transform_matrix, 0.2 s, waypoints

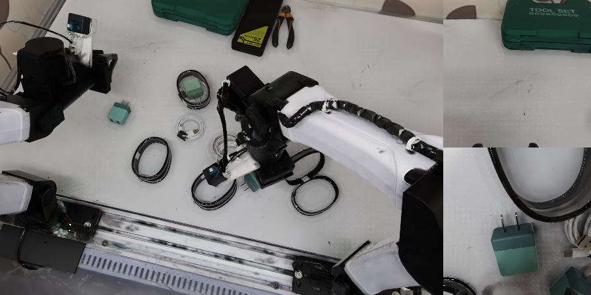R 173 -100 74, 0 1 -100, 79 61 1, 61. L 339 274 120, 90 -8 -42, -8 -100 1, 27. Camera -85 -81 698, 42 10 -90, 22 -98 0
right matrix: -0.608 0.794 0.002 0.173 0.794 0.608 0.007 -0.100 0.004 0.006 -1.000 0.074; gripper: 0.061
left matrix: 0.421 -0.082 0.903 0.339 -0.026 -0.997 -0.079 0.274 0.906 0.009 -0.422 0.120; gripper: 0.027

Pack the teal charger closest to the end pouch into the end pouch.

right matrix: -0.696 0.718 0.003 0.176 0.718 0.696 -0.010 -0.100 -0.009 -0.005 -1.000 0.052; gripper: 0.062
left matrix: 0.421 -0.081 0.903 0.339 -0.026 -0.997 -0.078 0.274 0.907 0.009 -0.422 0.120; gripper: 0.028
